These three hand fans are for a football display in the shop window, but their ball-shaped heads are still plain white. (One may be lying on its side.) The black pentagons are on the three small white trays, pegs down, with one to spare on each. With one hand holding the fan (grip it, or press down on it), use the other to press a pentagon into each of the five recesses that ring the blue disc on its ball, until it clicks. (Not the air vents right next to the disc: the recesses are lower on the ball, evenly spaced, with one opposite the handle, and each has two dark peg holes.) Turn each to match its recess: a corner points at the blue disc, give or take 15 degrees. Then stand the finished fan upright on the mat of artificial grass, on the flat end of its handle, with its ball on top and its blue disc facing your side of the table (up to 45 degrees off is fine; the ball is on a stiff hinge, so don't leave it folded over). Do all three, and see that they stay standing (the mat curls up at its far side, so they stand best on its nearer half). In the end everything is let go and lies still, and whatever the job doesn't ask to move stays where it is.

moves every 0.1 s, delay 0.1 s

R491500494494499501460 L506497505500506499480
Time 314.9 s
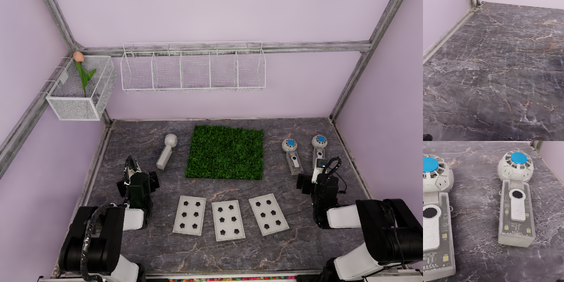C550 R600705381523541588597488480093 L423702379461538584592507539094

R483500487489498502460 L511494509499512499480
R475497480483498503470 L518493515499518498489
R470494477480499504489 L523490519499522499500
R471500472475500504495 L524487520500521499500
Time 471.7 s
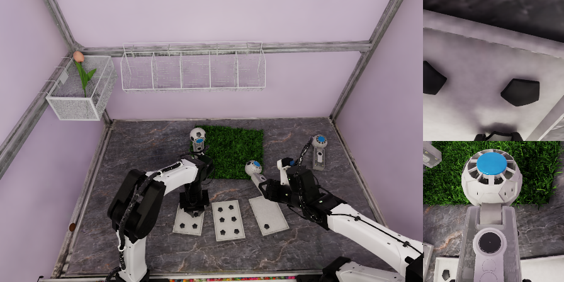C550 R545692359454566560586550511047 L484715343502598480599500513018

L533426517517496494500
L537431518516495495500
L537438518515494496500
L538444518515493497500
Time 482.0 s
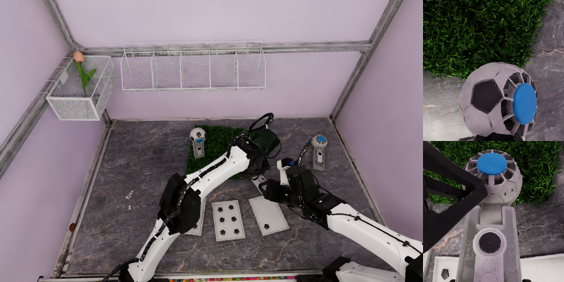C550 R545692358454567559586550510047 L538694377518592536594474521018

hold
L500499498500501500527
L499498498500501500527
L499492496500501499516
R499502498 L500485494
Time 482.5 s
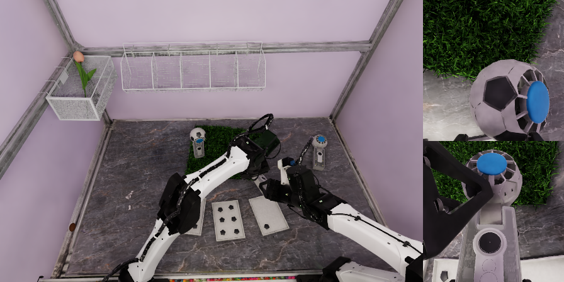C550 R546692359455566560586549510047 L537695377516592536595475521043

R499502498 L500479492
R500504498 L498475490
R502508497497500498490 L497471487499503499500
R505511496495501497490 L496463486500505499500
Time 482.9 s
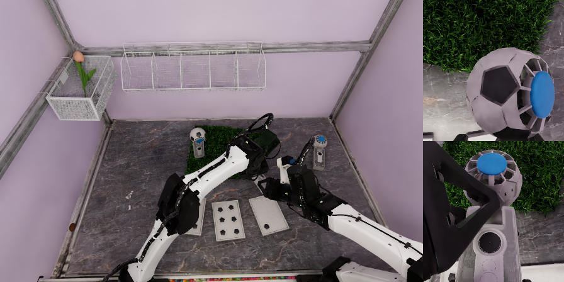C550 R544689360452563561585551514047 L536693375515593535595477521044

R506511497495502497490 L494455483500509499500
R506511497495502497490 L491451480500513499500
R508511506500497497490 L484458478500516500500
R509510515506492497490 L478467476499517501500
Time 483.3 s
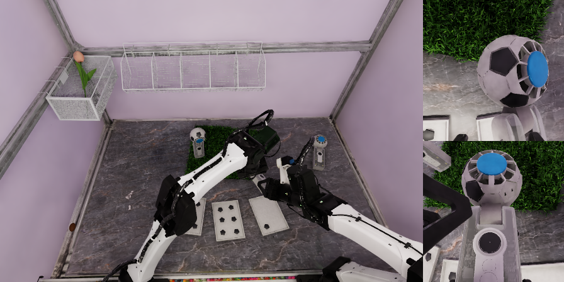C550 R544690359452563561585551514047 L533686371514593533596479516044

R510507522512487496490 L473479474498518502500
R507504523517483497490 L473488474498519503500
R504502520519480496490 L474495477498520502500
R504502517521479496490 L476496481499520501500
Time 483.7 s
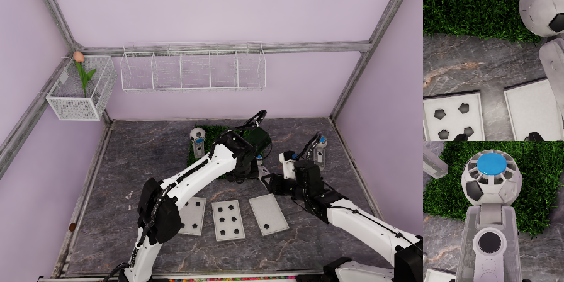C550 R549691367449558563585546526047 L523682361513595527599486502044

R505501514522480495490 L478498483500520499500
R507500512523480495490 L480498484500520499500
R508499509523481494490 L480500484500520499489
R509499508524482494490 L481501485501520499489
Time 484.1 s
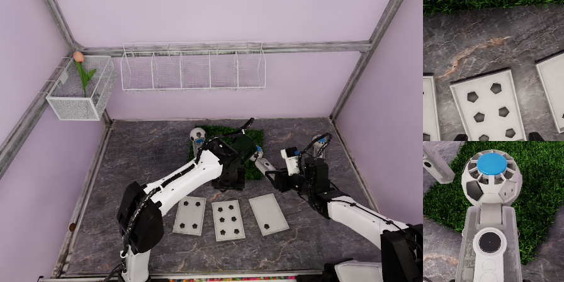C550 R553690374442548566582534546047 L512685354511597521599491486041

R510499505524483494490 L481504485500519499494
R510500502524483493490 L481505485500519499500
R511499500524484492490 L482506486500519498500
R511499498524484492490 L482508486500520499500
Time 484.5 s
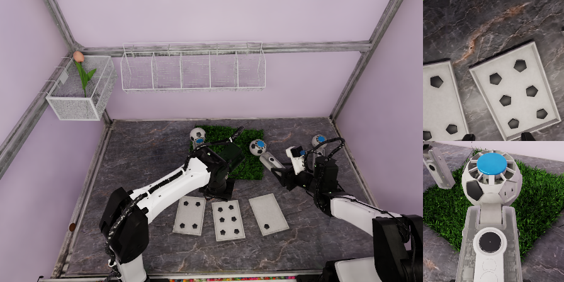C550 R559689378437537568577516562047 L503689347510598516595495470033

R512500495524485491490 L483509487500520499500
R512502493524485491490 L484510487500520499500
R512503491523486490490 L484512488500520499500
R512503490523486490490 L484513488500520499500
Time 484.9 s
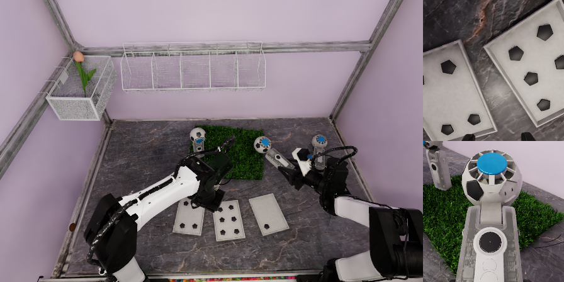C550 R565687380433526569570493571047 L494695341507599511589499455033

R512503487523487490490 L485515489500520499500
R512504485523488490490 L486517490500520499500
R512506483522488489490 L488519491500520499500
R510506483521489489490 L491518493500519498500
